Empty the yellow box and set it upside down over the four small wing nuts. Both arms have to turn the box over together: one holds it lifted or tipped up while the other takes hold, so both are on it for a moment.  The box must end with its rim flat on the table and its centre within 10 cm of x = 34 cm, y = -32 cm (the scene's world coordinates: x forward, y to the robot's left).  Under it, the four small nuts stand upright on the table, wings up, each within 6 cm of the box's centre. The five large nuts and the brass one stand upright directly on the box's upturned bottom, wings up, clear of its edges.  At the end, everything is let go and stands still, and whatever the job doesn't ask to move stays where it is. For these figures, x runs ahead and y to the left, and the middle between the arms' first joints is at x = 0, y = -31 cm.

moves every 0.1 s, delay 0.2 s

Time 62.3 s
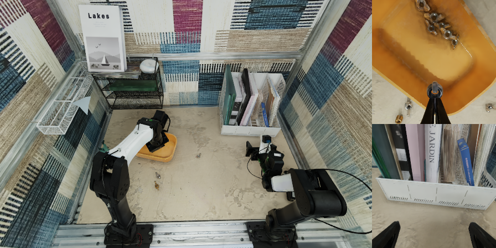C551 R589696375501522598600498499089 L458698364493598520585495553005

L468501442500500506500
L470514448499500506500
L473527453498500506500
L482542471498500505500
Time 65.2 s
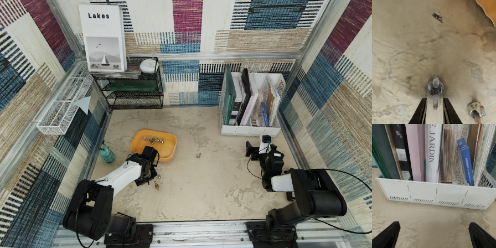C551 R589696375501522598600498499089 L445719337486597518585503552023

L508442523504509502500
L512466535501510503500
L515485545500511504500
L518498553500511504500
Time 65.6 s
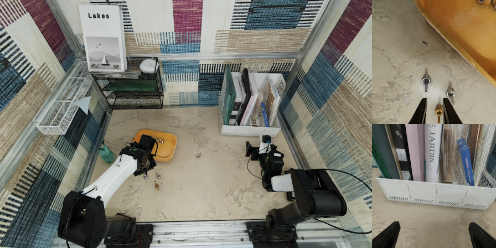C551 R589696375501522598600498499089 L447701345487595527588498547023

L520498559502511503500
L523492566506511501500
L524489570508511501500
L524490569508511501500
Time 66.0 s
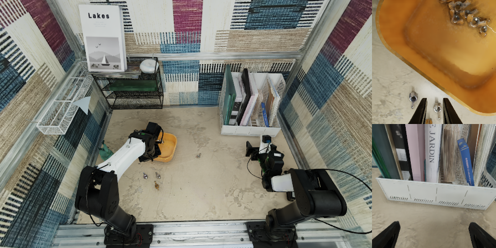C551 R589696375501522598600498499089 L451702360486596525592503539023

L524492568508511501500
L521503557506509501500
L518513546505508501500
L513511528504506500500
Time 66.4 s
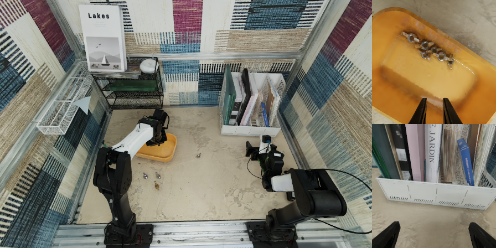C551 R589696375501522598600498499089 L457701382487594532595502530023

L509504516503504500500
L508494511504503499500
L508491510504502498500
L508491510504501498500
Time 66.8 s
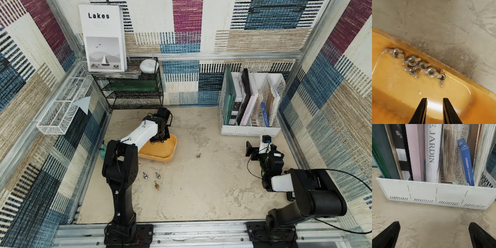C551 R589696375501522598600498499089 L459707388487594533597504526023

L507491509504501498500
L507494507503501498500
L505498503
L504500501
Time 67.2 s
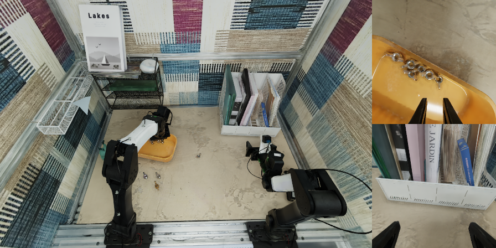C551 R589696375501522598600498499089 L460704391488593536597502525023

L503500500
L503500500
L502501500
hold
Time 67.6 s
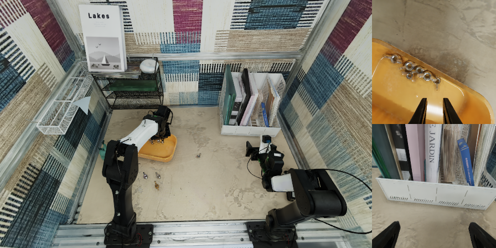C551 R589696375501522598600498499089 L461704391489592537597502525023

hold
L500502499
hold
hold
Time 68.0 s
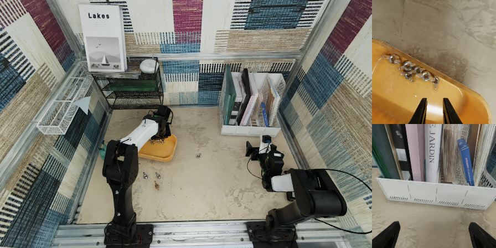C551 R589696375501522598600498499089 L461704391490592537597501525023

hold
L502507499
L504513498
L504519498
L502524496
L499527496
L498527497
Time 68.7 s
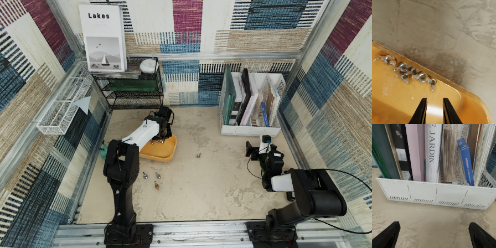C551 R589696375501522598600498499089 L463706391490592537597501524023

L498526498
L498525498
L498525498
L498525498
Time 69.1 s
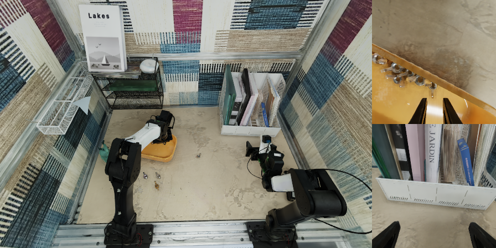C551 R589696375501522598600498499089 L463714391490593536597501524023

L498519498
L498512498
L498506498
L498504497
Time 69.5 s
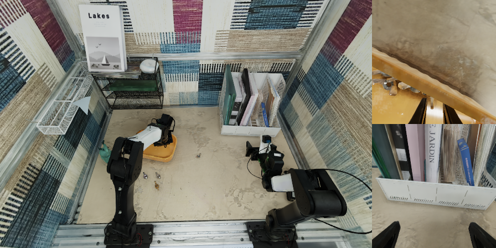C551 R589696375501522598600498499089 L463719391490593536597501524023

L497505496
L497505496
L497505496
L498503497
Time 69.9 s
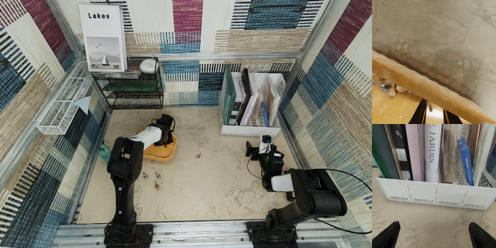C551 R589696375501522598600498499089 L463720391490592537597501524023

L498501498
hold
hold
L499498501
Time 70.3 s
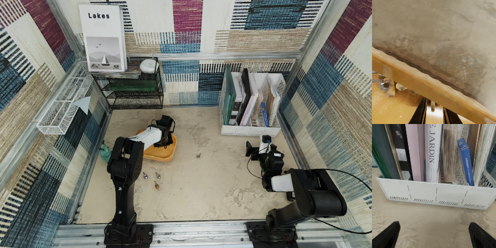C551 R589696375501522598600498499089 L462721390490593536597501524023

L499498501
L499498501
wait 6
L500499500501500501495
L500499500501500500495
L500499500501500500492
L500499500500500500492
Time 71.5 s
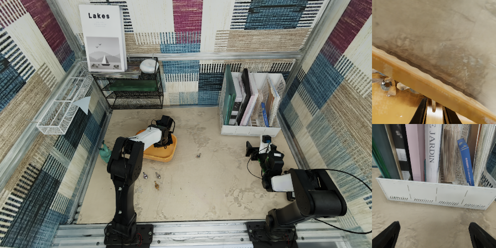C551 R589696375501522598600498499089 L462721390489593536597502525020

L500499500500500500493
L500499500500500500494
L500499500500500500495
L500499500500500500495
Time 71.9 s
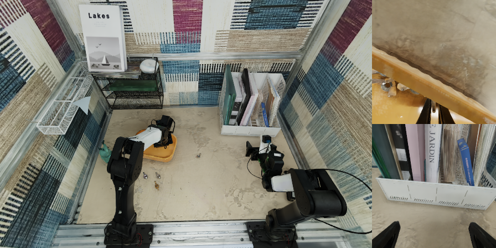C551 R589696375501522598600498499089 L462721390489593536597502525008

hold
hold
hold
hold
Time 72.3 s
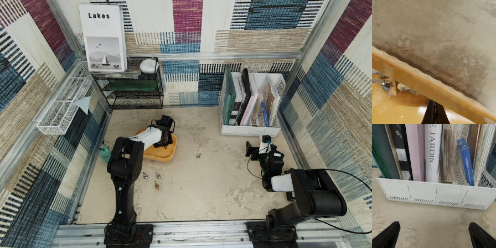C551 R589696375501522598600498499089 L462721390489593536597502525003

L500499500500500500506
L500499500
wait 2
L503494496
L506488493
L505469492500498500500
L504450493500496500500
L509436493501491500500
L515429491502486500500
L532451475500484500500
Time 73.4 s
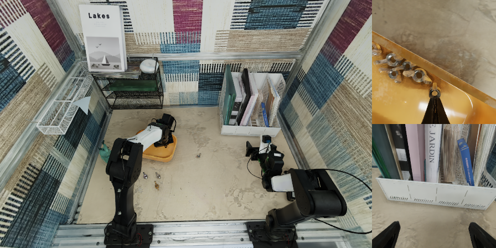C551 R589696375501522598600498499089 L464714389488593535596502527003

L544476460497483501500
L551497451495482502500
L551503453496481502500
L549504459497479502500
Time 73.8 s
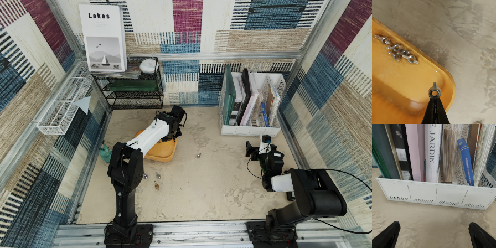C551 R589696375501522598600498499089 L476697384486592537593499538003

L547508462497478503500
L546511461496478504500
L546510459497478505500
L541518460497479505500
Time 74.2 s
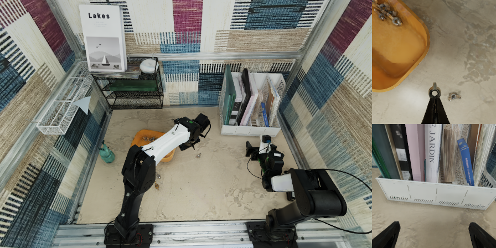C551 R589696375501522598600498499089 L497695372482592535586497550003

L535527461496479506500
L516543471496484507500
L501555482496488507500
L491557490497493507500
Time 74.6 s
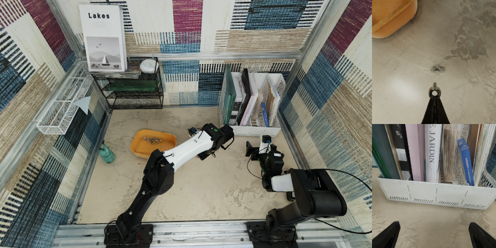C551 R589696375501522598600498499089 L516699361479592532577496563003

L492556499499495505500
L497546502500497503500
L498539503
L497527503
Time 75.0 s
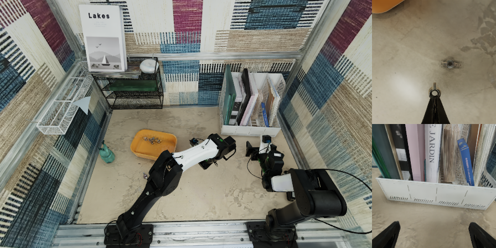C551 R589696375501522598600498499089 L516714356473592528573500569003

L495519501499499503500
L493515500499500504500
L491515499498500505500
L490513498498500505500
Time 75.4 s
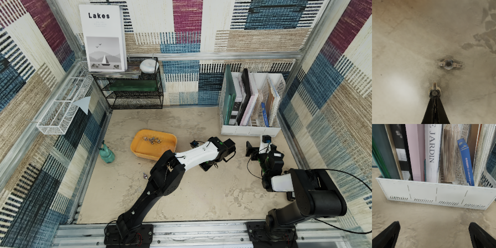C551 R589696375501522598600498499089 L517718357475592529572498569003

L491512499498500505500
L491511498498500505500
L493509499498500504500
L495506498498500503500
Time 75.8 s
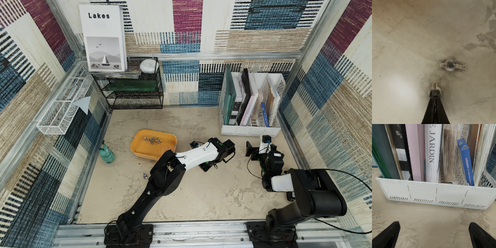C551 R589696375501522598600498499089 L516719357473592529572499569003

L496502498
L498500498
L498499498
L499499499
